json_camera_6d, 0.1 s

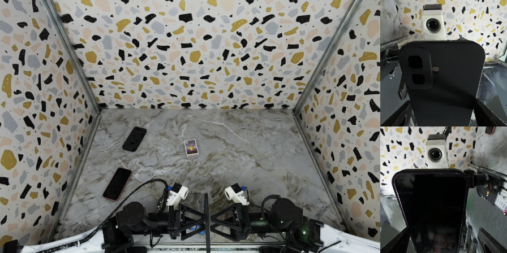R 72 277 602, -100 4 2, 4 67 75, 85. L 32 270 594, 100 -3 -4, -5 -65 -76, 74. Camera 889, 1 -65 -76
{"right": {"position": [0.072, 0.277, 0.602], "rotation": [-0.014, -0.746, 0.666, 0.040, 0.665, 0.746], "gripper": 0.085}, "left": {"position": [0.032, 0.270, 0.594], "rotation": [0.000, -0.758, 0.652, -0.048, -0.652, -0.757], "gripper": 0.074}}

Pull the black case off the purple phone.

{"right": {"position": [0.071, 0.274, 0.598], "rotation": [-0.017, -0.744, 0.667, 0.036, 0.667, 0.745], "gripper": 0.085}, "left": {"position": [0.031, 0.274, 0.599], "rotation": [0.003, -0.756, 0.655, -0.042, -0.654, -0.755], "gripper": 0.050}}
